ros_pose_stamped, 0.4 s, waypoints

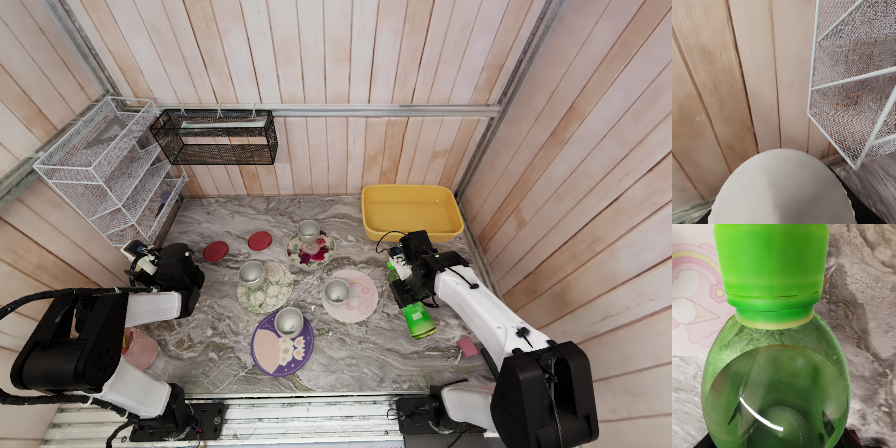R 266 -259 105, 22 2 -98, 33 -94 5, 57. L 339 469 171, 33 94 -8, 94 -34 -1, 56. Camera -51 -59 801, 64 -1 -77, -2 -100 0
right_pose: {position: {x: 0.2656, y: -0.2587, z: 0.1052}, orientation: {x: 0.979, y: 0.168, z: 0.111, w: 0.009}}
right_gripper: {position: 0.0568}
left_pose: {position: {x: 0.3388, y: 0.4690, z: 0.1710}, orientation: {x: -0.603, y: -0.419, z: -0.552, w: 0.395}}
left_gripper: {position: 0.0557}

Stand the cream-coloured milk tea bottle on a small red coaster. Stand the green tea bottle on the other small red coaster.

right_gripper: {position: 0.0166}
left_pose: {position: {x: 0.3393, y: 0.4732, z: 0.1670}, orientation: {x: -0.598, y: -0.423, z: -0.554, w: 0.395}}
left_gripper: {position: 0.0236}
